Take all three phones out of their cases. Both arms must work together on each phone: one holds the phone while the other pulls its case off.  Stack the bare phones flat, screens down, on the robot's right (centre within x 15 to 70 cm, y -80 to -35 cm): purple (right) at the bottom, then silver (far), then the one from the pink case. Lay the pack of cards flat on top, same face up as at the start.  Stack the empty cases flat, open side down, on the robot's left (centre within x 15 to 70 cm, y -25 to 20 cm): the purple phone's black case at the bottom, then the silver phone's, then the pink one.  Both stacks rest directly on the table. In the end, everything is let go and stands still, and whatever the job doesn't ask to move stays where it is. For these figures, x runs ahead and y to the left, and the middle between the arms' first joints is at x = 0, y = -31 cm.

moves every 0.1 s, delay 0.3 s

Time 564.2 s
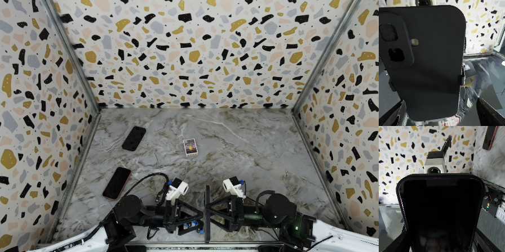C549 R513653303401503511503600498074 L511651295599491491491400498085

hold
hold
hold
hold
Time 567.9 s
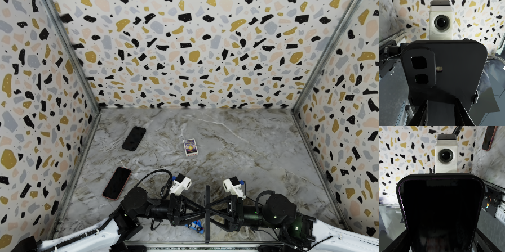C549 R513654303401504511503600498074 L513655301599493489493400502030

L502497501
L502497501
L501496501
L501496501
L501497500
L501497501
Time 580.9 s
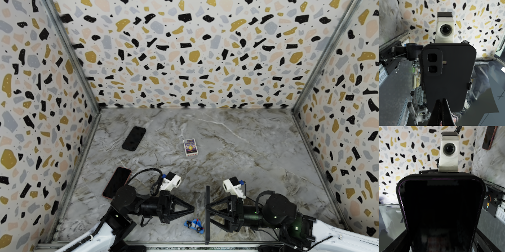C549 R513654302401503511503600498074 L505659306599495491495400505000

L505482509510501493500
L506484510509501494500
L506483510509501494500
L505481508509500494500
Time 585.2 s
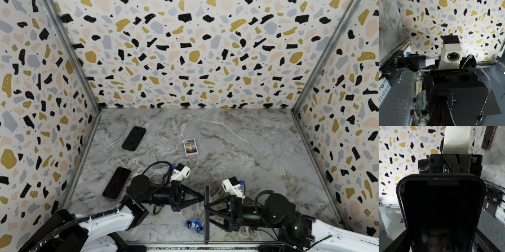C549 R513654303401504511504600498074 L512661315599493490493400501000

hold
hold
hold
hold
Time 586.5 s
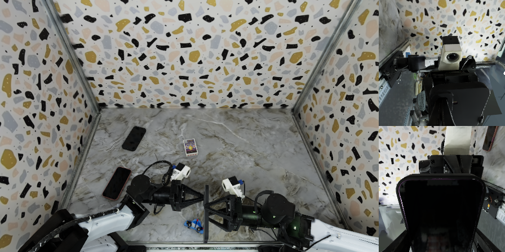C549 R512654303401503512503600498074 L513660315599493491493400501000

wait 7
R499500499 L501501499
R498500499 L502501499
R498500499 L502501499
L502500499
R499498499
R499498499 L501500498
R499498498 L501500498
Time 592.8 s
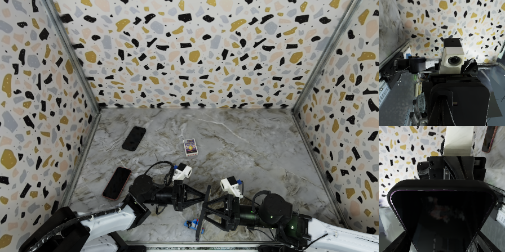C549 R511654304401504513504600498074 L514661315599493492493400501000

R499496498 L502498498
R498497498 L502498498
R498496498 L502498498
R499496498 L502498498
R499496498 L502498498
R499496498 L488500499500501500540
R499496498 L474500501500501500540
R499495498 L461502504500501501540
R501491498501499503490 L454509505498500502521
R501492499 L462515514496497506513
R502497500 L472515522495494508500
L481512526496492509500
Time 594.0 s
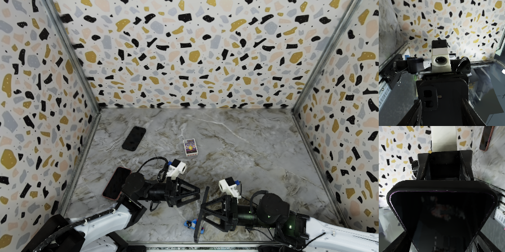C549 R510655303401505512505600498074 L507657318599491493491400497051

L480507532497489510500
R500503501 L477507535497486512500
R500503501 L478510530495487511500
R500503501 L473512525493486513500
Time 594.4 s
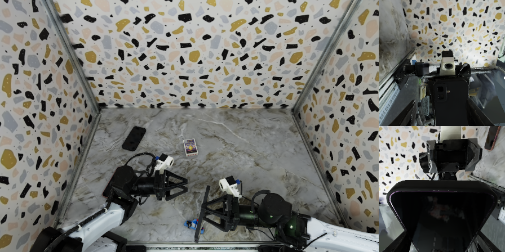C549 R510653303401503511502600499074 L499659326600497500497400497058

R500503501 L466514523492485514500
R500503501 L469512518493487512500
R500503501 L466509507493488513500
R500503501 L462509497490488515500
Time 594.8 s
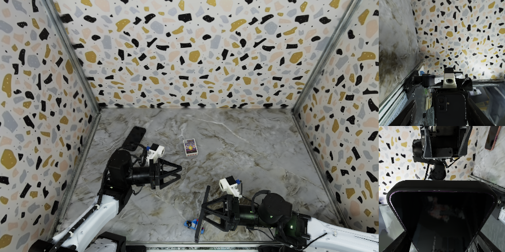C549 R510653303401502511502600499074 L492656336599507514507400496058

R500503501 L464506494491489513500
R500503500 L468503481490491512500
R500503500 L472506468487493511500
R500503500 L472503464487493510500
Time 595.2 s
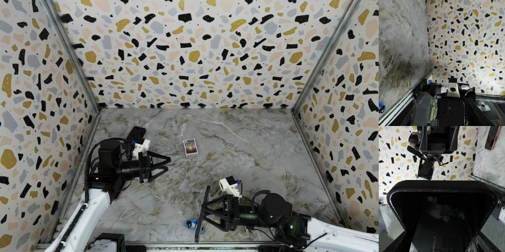C549 R510653303401502511502600499074 L482654342594519528520402499058

R500503501 L479503469489495507500
R500503500 L487505468489497505500
R500503500 L492506469488498503500
R500503500 L493502471490498502500
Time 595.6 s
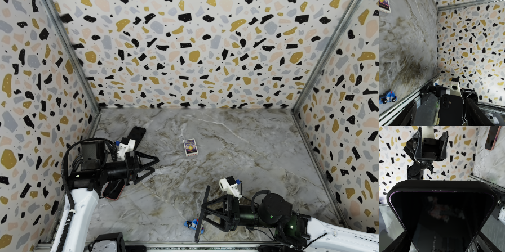C549 R510653303401502511502600499074 L473650338588530536531405504058

R500502500 L495500474492498501500
R500503500 L496501478492498500500
R500502500 L497502481492498500500
R500502500 L496501483493498500500
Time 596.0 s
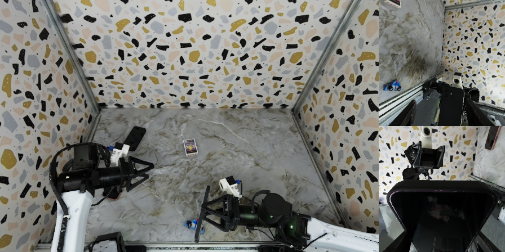C549 R510653303401502511502600499074 L470649331586536536536407509058

R500502500 L496501484493498499500
L496501485494498499500
L497501485493498499500
L499502487494498499500
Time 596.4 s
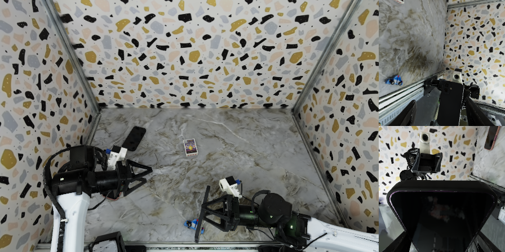C549 R510653303401503511503600498074 L469647327585539535537408511058

L500503490494498498500
L500504492495498498500
L499504494494498497500
L499504494495498497500
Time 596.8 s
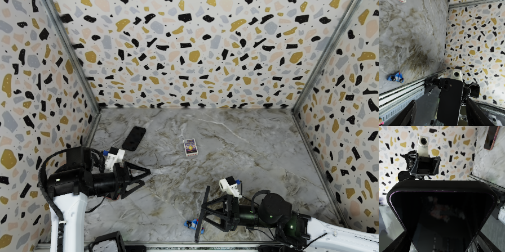C549 R510653303401503511503600498074 L468646325584540535539409511058

L499504494495498497500
L500503495495499498500
L501503496496500498500
L501503498497500498500
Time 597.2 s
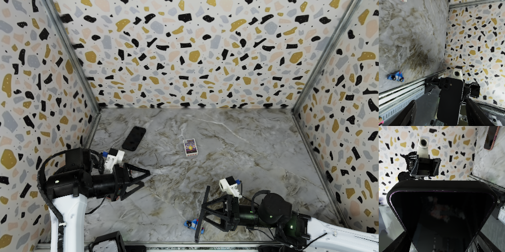C549 R510653303401503511503600498074 L468646324584540536539409512058

L501502500
L500502501
hold
hold
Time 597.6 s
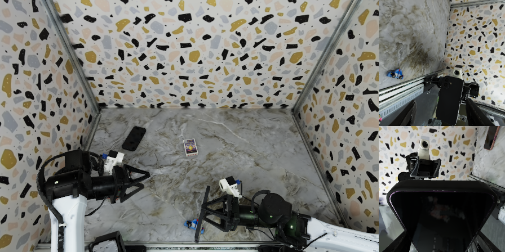C549 R510653303401503511503600498074 L468647323584541535538409515058

hold
hold
hold
hold
hold
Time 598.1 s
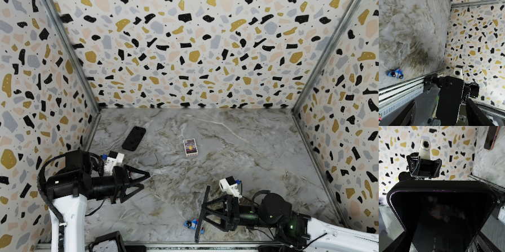C549 R510653303401503511503600498074 L468647323584541535538409516058

R508499512
R516497525
R519495529
R520495526501498499490
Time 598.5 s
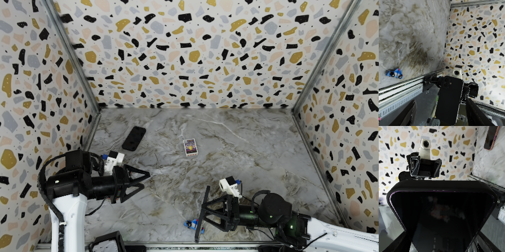C549 R510653303401503511503600498074 L468647323585540535537408516058

R519494521502495498490
R517493519502495498490
R511499522503499493490
R506506523503502489490
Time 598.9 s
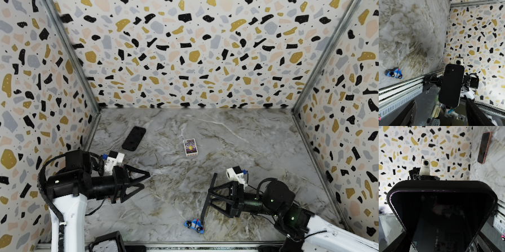C549 R517654316402505518504600496074 L468647323585540535537408516058

R503507519503502489490
R506515523503505486490
R509520526503507484490
R508515522503507486490
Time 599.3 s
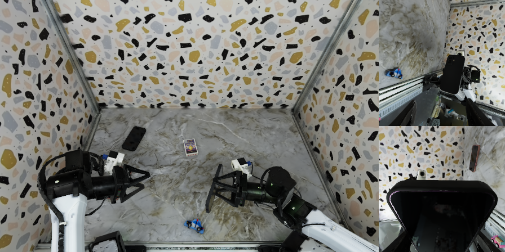C549 R521657325403512521511599495074 L468647323585540535537408516058

R512517525503508484490
R514519527503509482490
R513515524503507485490
R517519522502506482490
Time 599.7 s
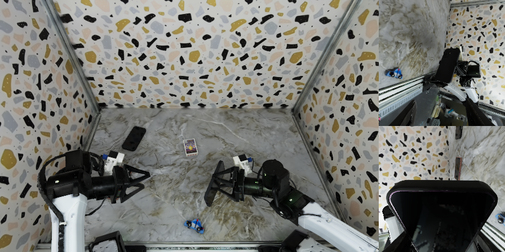C549 R523664331407526527525597493074 L468647323585540535537408516058

R521523521501506480490
R517516517501504484490
R521519516500504482490
R524523515499503479490
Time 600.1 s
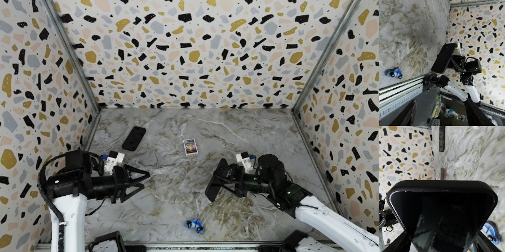C549 R527670338415541534540591491074 L468647323585540535537408516058

R519516513499502483490
R524519510498501481490
R528522507496500479490
R535525507494500476490
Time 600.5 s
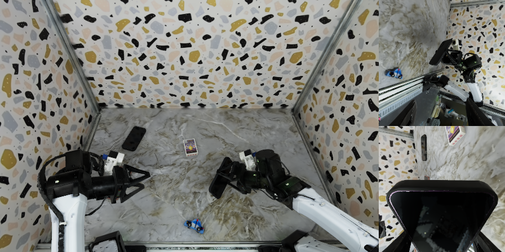C549 R533678344426555538555582487074 L468647323585540535537408516058

R538527504492499474490
R540527498491497473490
R542526494489495473490
R543523489487493474490
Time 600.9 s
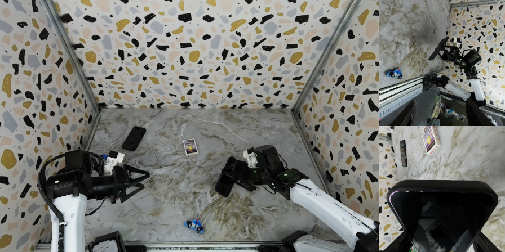C549 R541684348439570537570570483074 L468647323585540535537408516058

R544521484484491475490
R544519479482490476490
R544517475481489476490
R544514470479488478490
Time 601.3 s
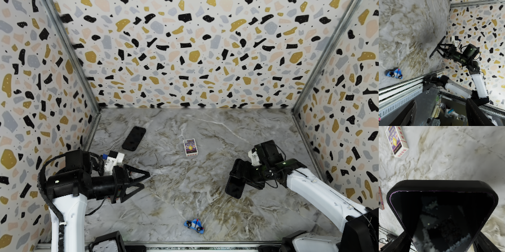C549 R552692350457585530585549480074 L468647323585540535537408516058

R543510466477487479490
R543506463475487481490
R542503460473486482490
R541499457471485484490
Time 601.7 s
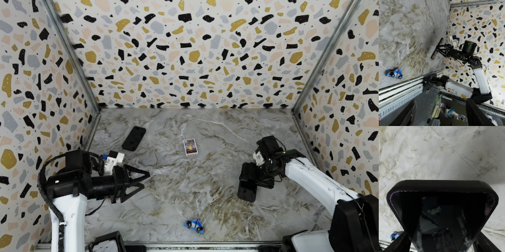C549 R563697348475595516594528482074 L468647323585540535537408516058

R540495454469485486490
R533499456471487488490
R527503457474489490490
R518511462478492493490
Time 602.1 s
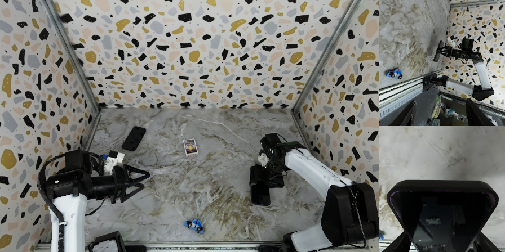C549 R574699344489599498599510490074 L468647323585540535537408516058

R513517466482495496490
R510522468484497497490
R508523469485498497490
R507519473487499498490
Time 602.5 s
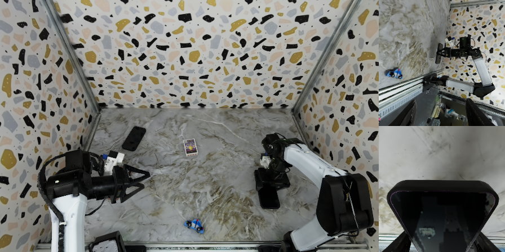C549 R580701341497599486600503498074 L468647323585540535537408516059

R506512475488499498490
R506509474487500498490
R506509473487500498490
R506510471486500498490
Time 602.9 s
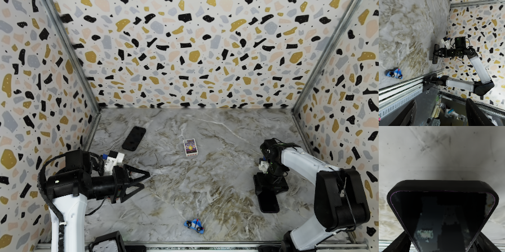C549 R580708339498599484600502500074 L468647323585540535537408516059

R506510470486500498490
R506509470486500498490
R506509470486500498490
R506507470485500498490
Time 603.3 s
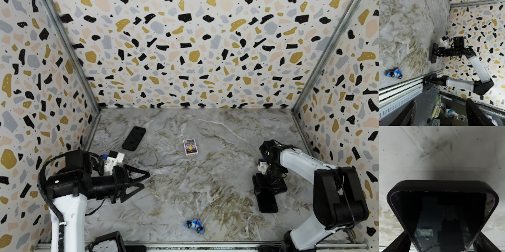C549 R580711340498599485600502500074 L468647323585540535537408516059

R506504470485500498490
R506502470486500498490
R507500469486500498490
R507500469485500498490
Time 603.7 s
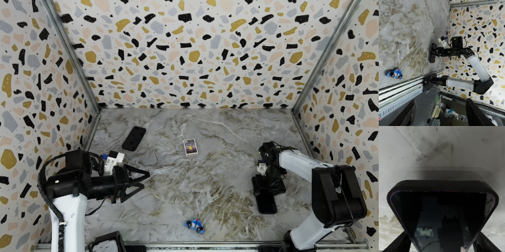C549 R580713340498599485600502500074 L468647323585540535537408516059

R506499468485500498490
R506499469486500498490
R505498472487500498490
R504497477489500498490
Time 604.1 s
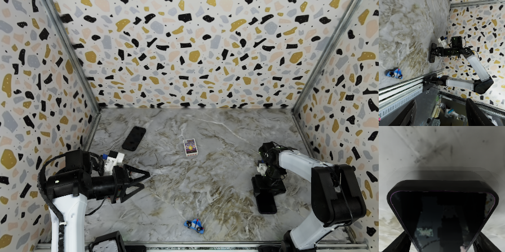C549 R581714340498599484600502500074 L468647323585540535537408516059

R503496483492500499490
R501497488494500499490
R501497492496500499490
R500498496
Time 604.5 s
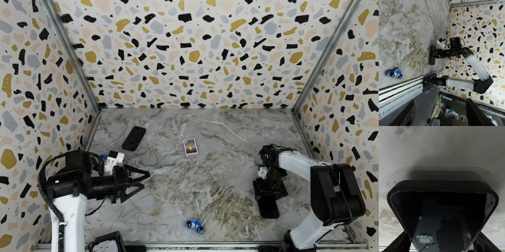C549 R582715335499597477600501500074 L468647323585540535537408516059

hold
hold
hold
R499500502
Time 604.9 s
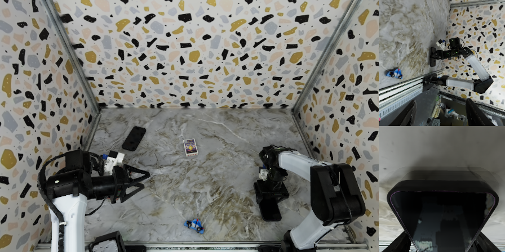C549 R582714332500596472600500500074 L468647323585540535537408516059

R499500502
R500500502
R500500502
R500500502
R499500502
R500500502
R500501502
R500503502
R499503502
R500503502
R500502502
R500502502
R500501502
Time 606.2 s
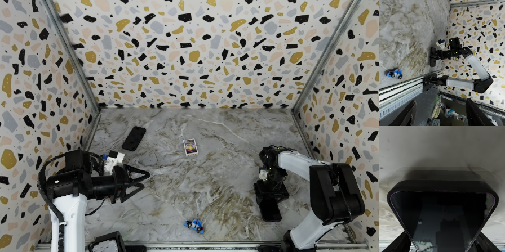C549 R582714332500596472600500500074 L468647323585540535537408516059

R500501501
R500501501
hold
hold
hold
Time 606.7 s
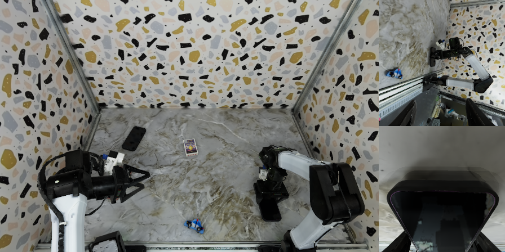C549 R582714333500596472600500500074 L468647323585540535537408516059

hold
R500502499
R500504499
R500504499
R500503498
R500502497
